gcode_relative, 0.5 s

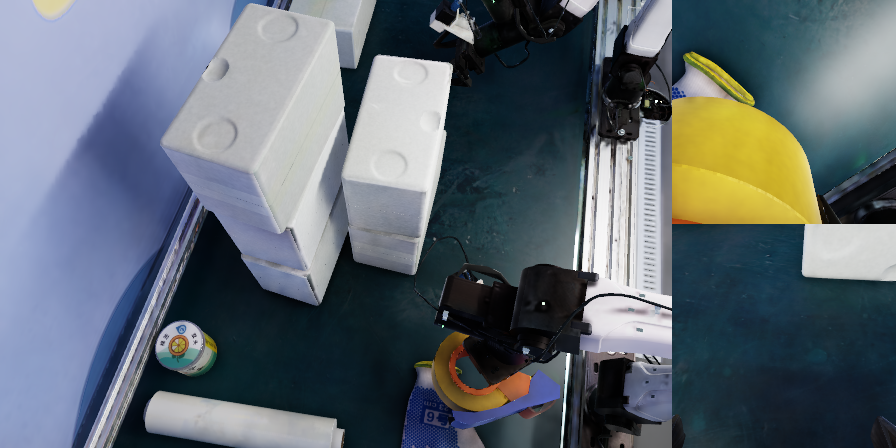R 368 -300 64, 81 10 -58, 9 -99 -5, 96. L 190 294 127, 2 2 -100, -72 -69 -3, 36. Camera 304 477 896, 19 -40 -90, -96 -25 -10

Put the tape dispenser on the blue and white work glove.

T2 G91 G1 X17.8 Y48.5 Z-47.9 A-1.7 B3.6 C2.5 S19.8
